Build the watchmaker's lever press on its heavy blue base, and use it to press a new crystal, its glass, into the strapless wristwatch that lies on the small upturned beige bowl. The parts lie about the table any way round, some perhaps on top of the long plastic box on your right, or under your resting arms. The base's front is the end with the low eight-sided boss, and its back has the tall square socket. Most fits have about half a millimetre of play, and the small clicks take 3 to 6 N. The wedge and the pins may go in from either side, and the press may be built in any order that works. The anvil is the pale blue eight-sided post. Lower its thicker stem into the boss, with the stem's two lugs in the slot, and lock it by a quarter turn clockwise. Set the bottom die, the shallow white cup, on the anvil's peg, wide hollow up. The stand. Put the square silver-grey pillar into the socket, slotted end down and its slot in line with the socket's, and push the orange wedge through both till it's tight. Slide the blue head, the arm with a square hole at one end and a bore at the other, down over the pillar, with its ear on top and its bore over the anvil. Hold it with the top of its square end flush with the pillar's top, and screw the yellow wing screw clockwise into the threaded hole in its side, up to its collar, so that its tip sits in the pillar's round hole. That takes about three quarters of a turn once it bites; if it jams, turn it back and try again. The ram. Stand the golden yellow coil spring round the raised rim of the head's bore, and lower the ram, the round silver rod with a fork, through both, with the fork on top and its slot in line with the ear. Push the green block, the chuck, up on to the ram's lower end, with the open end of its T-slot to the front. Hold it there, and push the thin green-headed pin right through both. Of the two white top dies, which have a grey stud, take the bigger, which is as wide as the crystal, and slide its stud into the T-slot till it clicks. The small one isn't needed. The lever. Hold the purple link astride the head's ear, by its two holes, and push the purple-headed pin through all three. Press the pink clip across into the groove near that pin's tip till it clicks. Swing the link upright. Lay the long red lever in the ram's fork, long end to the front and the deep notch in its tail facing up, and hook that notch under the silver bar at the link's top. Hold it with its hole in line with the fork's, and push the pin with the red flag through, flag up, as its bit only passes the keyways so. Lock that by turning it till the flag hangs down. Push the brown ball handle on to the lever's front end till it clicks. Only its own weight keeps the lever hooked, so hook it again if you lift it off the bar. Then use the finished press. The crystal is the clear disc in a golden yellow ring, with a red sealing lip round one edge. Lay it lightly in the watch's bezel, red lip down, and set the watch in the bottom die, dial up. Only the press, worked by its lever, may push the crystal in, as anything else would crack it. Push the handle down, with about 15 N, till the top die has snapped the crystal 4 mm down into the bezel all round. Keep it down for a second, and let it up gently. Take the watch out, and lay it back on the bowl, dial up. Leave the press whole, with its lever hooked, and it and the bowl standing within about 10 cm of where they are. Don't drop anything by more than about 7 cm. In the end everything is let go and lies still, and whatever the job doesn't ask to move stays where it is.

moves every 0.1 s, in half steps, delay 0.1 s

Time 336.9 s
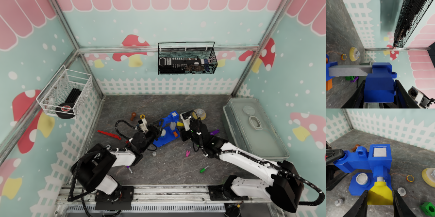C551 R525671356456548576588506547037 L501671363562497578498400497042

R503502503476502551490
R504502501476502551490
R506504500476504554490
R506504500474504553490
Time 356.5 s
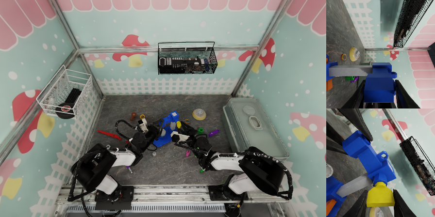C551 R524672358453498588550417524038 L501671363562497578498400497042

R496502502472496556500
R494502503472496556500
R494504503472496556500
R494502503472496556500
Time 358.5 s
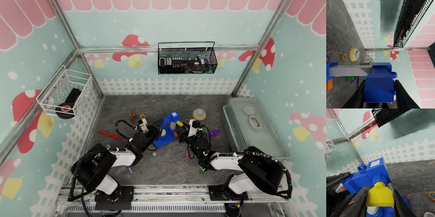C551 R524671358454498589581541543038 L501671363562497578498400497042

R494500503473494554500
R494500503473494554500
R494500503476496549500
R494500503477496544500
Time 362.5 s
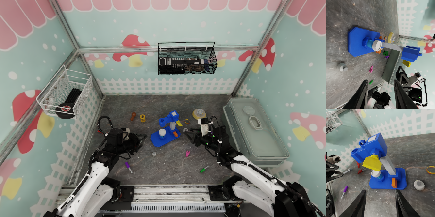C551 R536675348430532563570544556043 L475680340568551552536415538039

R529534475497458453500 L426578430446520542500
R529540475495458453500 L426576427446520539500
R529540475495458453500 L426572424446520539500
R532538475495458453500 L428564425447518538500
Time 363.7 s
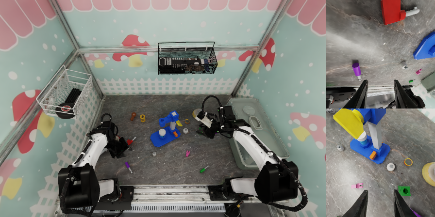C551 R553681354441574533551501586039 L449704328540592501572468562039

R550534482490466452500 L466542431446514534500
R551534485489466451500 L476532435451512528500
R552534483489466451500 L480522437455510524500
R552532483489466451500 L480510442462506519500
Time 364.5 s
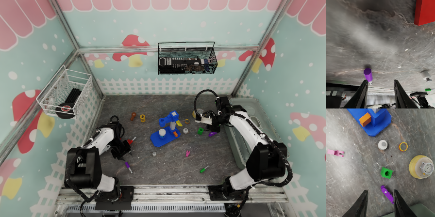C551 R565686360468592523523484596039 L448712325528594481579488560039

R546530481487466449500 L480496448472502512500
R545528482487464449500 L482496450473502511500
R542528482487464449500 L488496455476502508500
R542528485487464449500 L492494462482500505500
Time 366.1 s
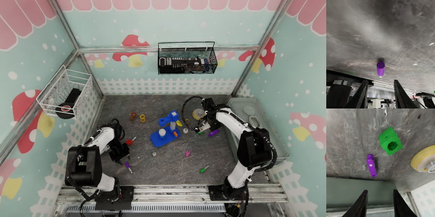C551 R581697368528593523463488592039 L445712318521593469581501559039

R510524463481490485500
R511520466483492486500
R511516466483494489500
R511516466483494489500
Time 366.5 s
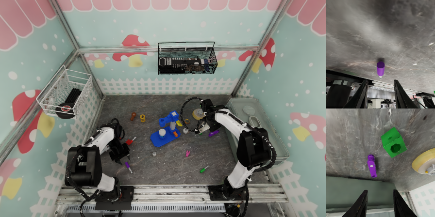C551 R581698367530592524461489591039 L445712318521593470581501559039

R509516464483496489500
R508516469484496490500
R506512473487498493500
R505506483491498495500
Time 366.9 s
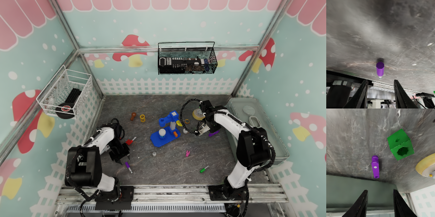C551 R581699365533592520459495591039 L445712319521593470581500559039

R504500490
hold
hold
hold
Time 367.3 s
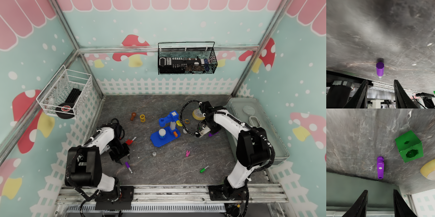C551 R582700363535592518458498591039 L445712319521593470581500559039

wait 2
R503514511503500503500 L506516497499498501500
R506530520504498501500 L510530496
R512546522 L510540493
R516556526 L513542493
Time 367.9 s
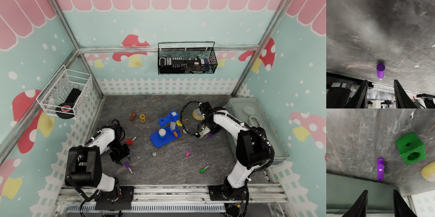C551 R582702363535592518457499590039 L446714317521593470581501559039

R520554528504500504500 L511538491496498502500
R522548529506502506500 L510532490
R516536526506502506500 L507524493494498500500
R509532522506500506500 L504516496
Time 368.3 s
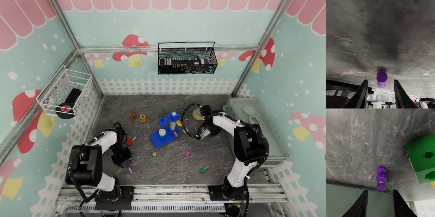C551 R585711365535592516457501590039 L447719315520593469581502558039

R506528520506500506500 L506510500
R506526517503500506500 L504508498
R506518514503502506500 L504506498
R506516511503502506500 L504506496
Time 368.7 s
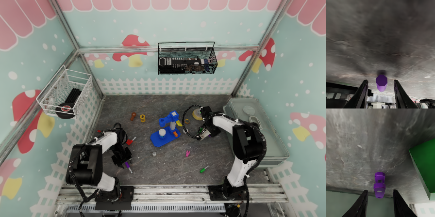C551 R587715366535592517456500590039 L447720315520593469581502558039

R506516508503502506500 L504504496494496500500
R507520504 L504504496
R509522505500504506500 L503502497
R506518506
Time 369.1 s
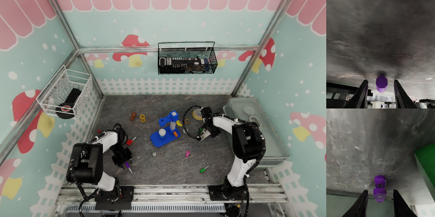C551 R588717366535592517456501590039 L447721315520592468580503559039

R503510508
R500504508
R500502508
R500504508
R502504507
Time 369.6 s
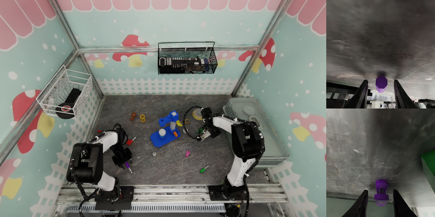C551 R588718366535592516457501590039 L447721315521592468580503560039

R502502507
R500502506
hold
R499500501500500500468 L500500500500500500468
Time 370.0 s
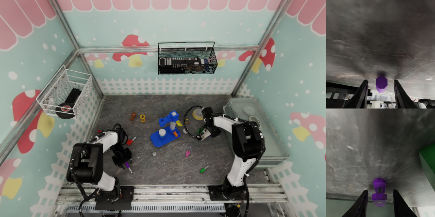C551 R589718367534593516458499591039 L447721315521592468580503560039

R500500500500500500468 L500500500500500500468
R500498500500500500483 L500500500500500500483
R500498500501500499491 L500500500500500500493
R500498500501500499491 L500500500500500500493
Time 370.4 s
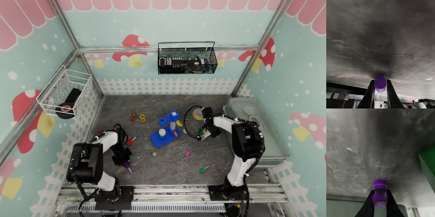C551 R588719367534593516458499591016 L447721315521592468580503560015

R500498500500500500491 L500500500500502500493
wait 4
R500482492496500499490 L500478492496500499490
R501466484493502499490 L500456483492500500490
R494444483493506504490 L507432493494500494490
R486422486496510510490 L513412510503500491490
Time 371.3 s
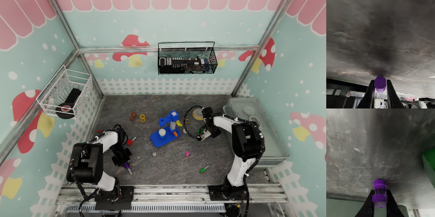C551 R588718366534593514458501591016 L447720313521591465580505560015

R469406492501520523490 L531404546512502481490
R457400493502528532490 L545402568516504474490
R453412491501530534490 L551414577518504470490
R457428487499530533490 L551430571515504470490
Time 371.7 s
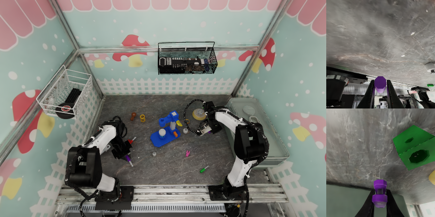C551 R584706367526596512465498594016 L451706323527592472580494559015

R461438485499528530490 L547444561512504470490
R473454485499522521490 L535460539508504477490
R473454491501522523490 L536460546511504477490
R472452495503522525490 L539456554514504477490
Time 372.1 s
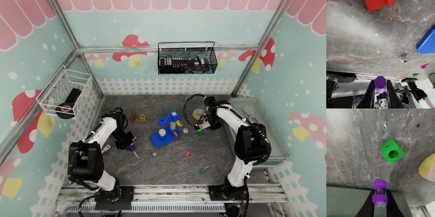C551 R579700366515598509476495597016 L457699332538590477580481557015

R467444499506524528490 L546448571518504473490
R465440502508526530490 L547446578521504470490
R463438501506526531490 L550446578521504470490
R462438502506528531490 L548448577521506470490
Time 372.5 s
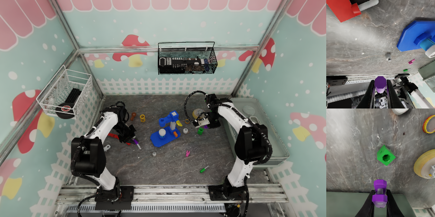C551 R576696367506599508485493599016 L462694341545587482578471555015

R462438499505528532490 L550446578522506468490
R462440499505528532490 L551446579522506468490
R462440499505526532490 L551446579522504468490
R462438502508526532490 L551444582525504468490
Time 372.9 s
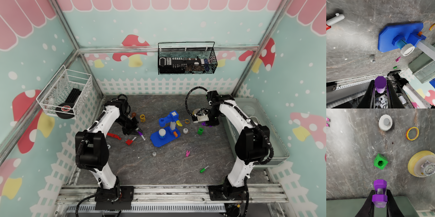C551 R571690368495599510498490600016 L468688352556582487575457551015

R460438504508528532490 L553444584526504467490
R460436504508528532490 L553442584526506467490
R459434505506528534490 L554442585527506465490
R458434507508528535490 L554442585527506465490
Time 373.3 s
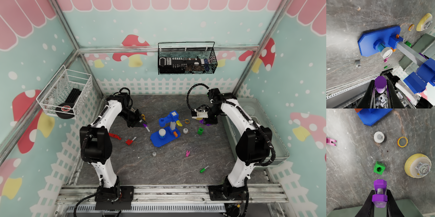C551 R566685368484598512511490599016 L475682363565575493569445546015

R461436507508526535490 L550444578526506467490
R458432507509528537490 L551440579526504467490
R454426511509530539490 L554438582526504467490
R461432512511526535490 L545446565522502471490
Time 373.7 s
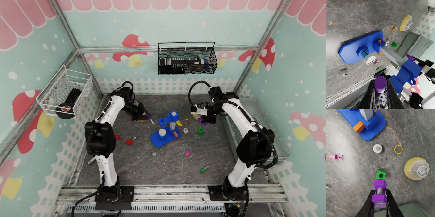C551 R561680368472595514526493596016 L483677376575566498561431539015

R458432515512524534490 L548444565523504470490
R458434515514524535490 L550440567525504468490
R458434515514524535490 L554436574526504467490
R451430514512526539490 L562438562528504468490
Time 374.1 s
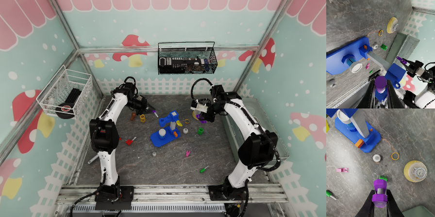C551 R557675369463591519537495593016 L488673383581559501555424534015

R447428513511530544490 L568438548526504470490
R444428513511532546490 L557450516519504477490
R438426513511534549490 L545464490515504484490
R437420514513534551490 L524474487511502488490
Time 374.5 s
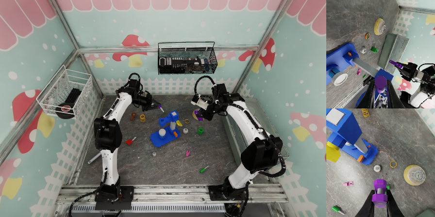C551 R551668371452583529553500585016 L498669389587550504547416527015

R437416517513534551490 L510460496514500491490
R438416518513534551490 L503440508521500490490
R440414520514534552490 L502436510521500490490
R441416518515534551490 L502440507521500490490
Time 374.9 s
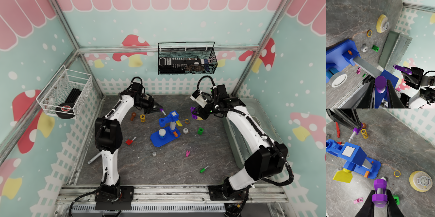C551 R544661372444572540566511574016 L500672387587549502547417530015

R441412518517536552490 L502440507521502490490
R444412518518534550490 L500446506520502491490
R448412520518536548490 L500464503511502494490
R457414522518536545490 L502484504506502497490
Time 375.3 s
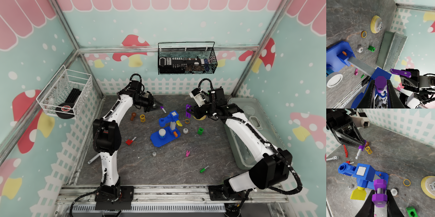C551 R536656372437560549573524564016 L500666387588546505544414524015

R461416524518536545490 L502496504
R460414522519538546490 L500504503
R458412521521540548490 L500508503
R452414515521536548490 L499510501
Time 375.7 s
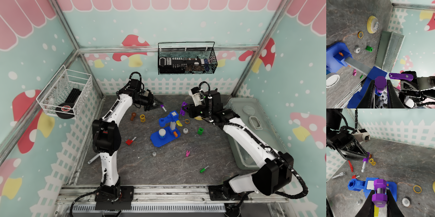C551 R529651373437550560578535552016 L501663387589545505543412522015

R452420512522534546490 L500510500
R461438509521528539490 L500512500
R470450505521520531490 L500512500
R482456505519516524490 L500512500
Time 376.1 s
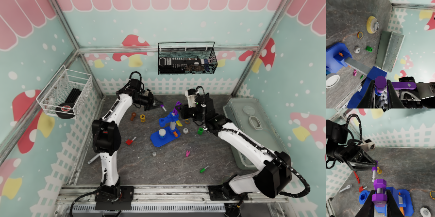C551 R520650372438541567578545544016 L501663387589545506543412521015

R489450506520512519490 L499512501
R492452503519508515490 L500510503
R493456502517504514490 L500510503
R493464499516502512490 L501506501
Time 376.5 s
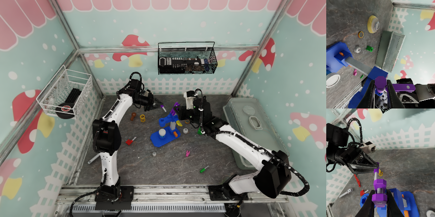C551 R518651372440538570578547541016 L501664387589545505543413522015

R491468497514502511490
R490468496514502511490
R490466496514502511490
R491468497513502510490
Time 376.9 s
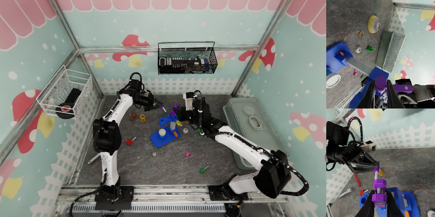C551 R517653371440537570578547542016 L501665387589545505543413522015

R496466499512502508490
R496468499512502508490
R496466499510500510490
R496466499510500510490
R496466499510500510490
R496468499512500508490
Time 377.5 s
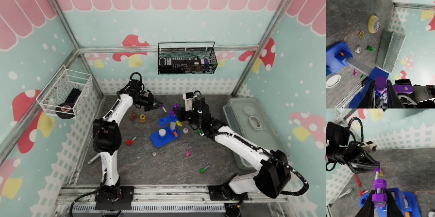C551 R517653371439537571577547542016 L501665387589545505543413522015

R497470497510500507490
R499474499509502505490
R501484501504502504490
R503494503
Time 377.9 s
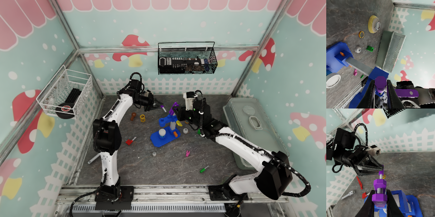C551 R516649371438531572576548544016 L501665387589545505543413522015

R503502503
R503504503
R501504501
R501504501
R500504500
R500504500
R500504500
R500504500
hold
R499510501496500499490
R497514503494502500490
R496516504493502499490
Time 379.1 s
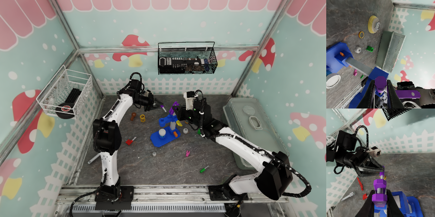C551 R516648371438531572575549544017 L501665388589545505543413522015

R494518506493502499490
R494518506493500499490
R496514504
R494510503
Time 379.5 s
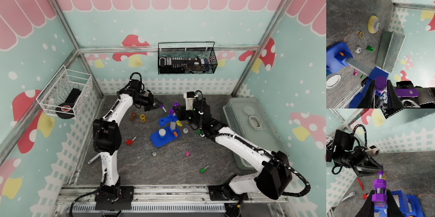C551 R516649371439532572576550542016 L501665388589545505543413522015

R494508503
R494506503
R494506503
R496502502
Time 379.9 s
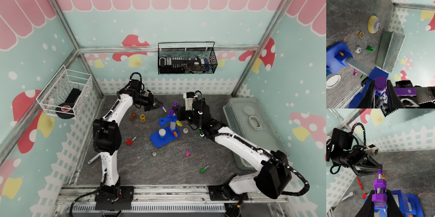C551 R516651371439533572576550541017 L501665388589545505543413522015

R497494500
R497492500
R499492501
R500496500
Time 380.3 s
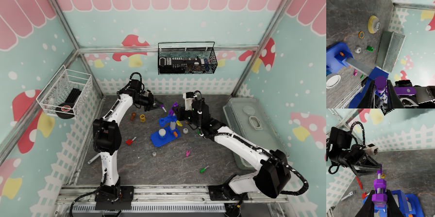C551 R516651372439534572576550541017 L501665388589545505543413522015

hold
hold
R499498499
R498498496
R498498496
R497498497
R498498496
R498498496
R498498496
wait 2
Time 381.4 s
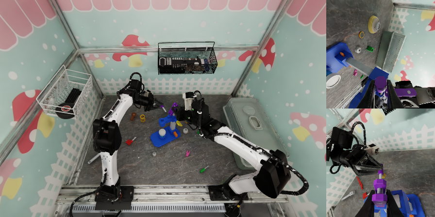C551 R515651371439534572576550541017 L501665388589545505543413522015

hold
R500500500
R499502499
R499504499
R496506499
R497510500
R497512500
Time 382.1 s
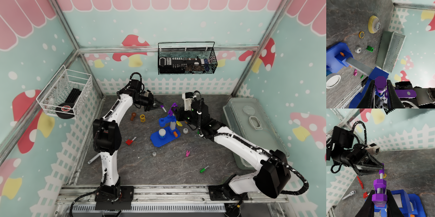C551 R515651371438534571576550542017 L501665388589545505543413522015

R499514501
R499518501
R501518501
R501518501
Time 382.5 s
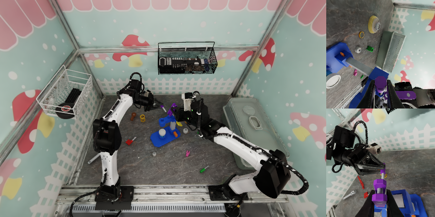C551 R514651370438533571575550543016 L501665388589545505543413522015

R503516503
R503514503
R502512504
R503512503
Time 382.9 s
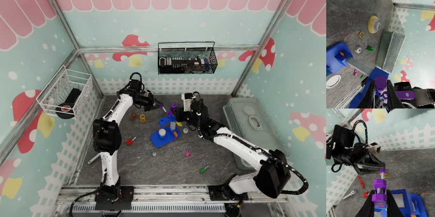C551 R514652370438533571575550542017 L501665388589545505543413522015

R503512503
R500508503
R500504503
hold
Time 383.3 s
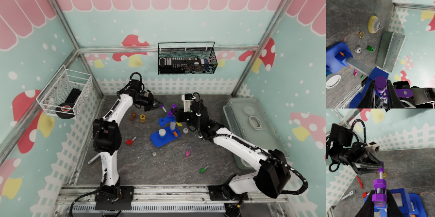C551 R514653370439533572576550542017 L501665388589545505543413522015

hold
hold
hold
hold
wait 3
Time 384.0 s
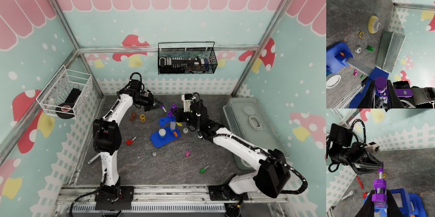C551 R514653371439533572576550542016 L501665388589545505543413522015

R496504499
R493508499
R493512496
R493516496
R497514497
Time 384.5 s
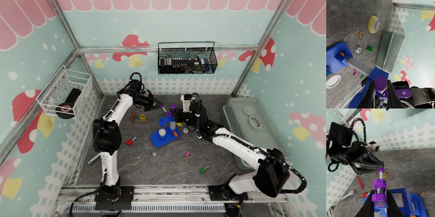C551 R513654370439533571576550542017 L501665388589545505543413522015

R499508499
R500504500
hold
hold
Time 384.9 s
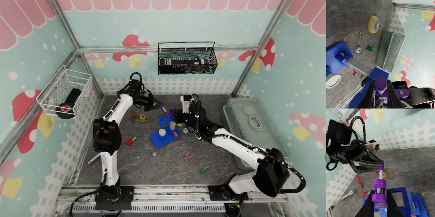C551 R513655370438534571576550542016 L501665388589545505543413522015

hold
R501504499 L503500494
R501504499 L507500490499500499490
R503504500 L508500486496500499490
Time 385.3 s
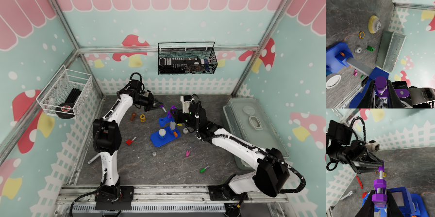C551 R513655370439533572576550542016 L501665388589545505543413522015

L510494487
L510488490
L512490487
L512490484500502500490
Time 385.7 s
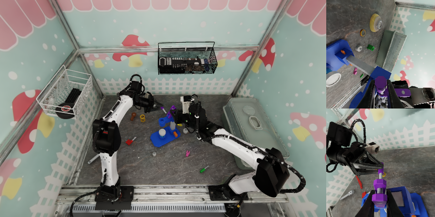C551 R513656370439534572576550542016 L501666386589546504543413525015

L511492486
L508492491
L506494494
L504494496
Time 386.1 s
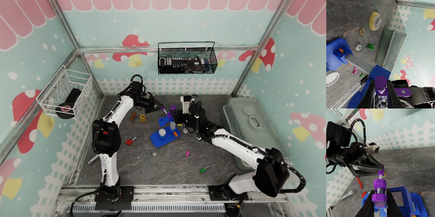C551 R513656370439534572576550542016 L502666384589545503543413525015

L504494496
L504494496
L501496496
L500496497
hold
